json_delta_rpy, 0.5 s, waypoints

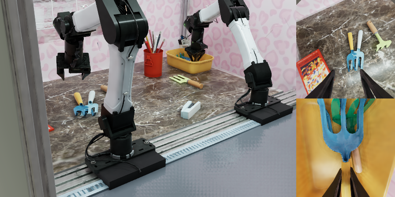R 498 -446 41, 26 -22 -94, 3 -97 24, 20. L 340 284 154, 52 -15 -84, -37 -93 -6, 58. Camera -725 739 562, 74 -54 -40, -59 -81 1

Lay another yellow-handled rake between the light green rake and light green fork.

{"right": {"position": {"x": -2.5, "y": 0.1, "z": 73.9}, "rotation": {"roll": 0.4, "pitch": -0.1, "yaw": -0.4}, "grip": 0.00}}
